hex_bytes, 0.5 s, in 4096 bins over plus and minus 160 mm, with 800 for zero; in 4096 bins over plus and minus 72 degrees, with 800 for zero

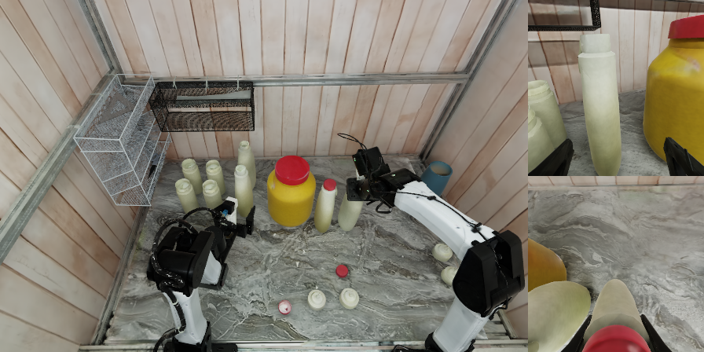R 268 724 565, -1 81 58, 100 1 0, 42. L -100 773 548, 33 -2 94, 94 3 -33, 85. Camera 911, -2 75 66, 100 3 0

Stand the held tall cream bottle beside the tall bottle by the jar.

6308368DB7D57357C6FFF7227BB7EB83A7B77ED1BE
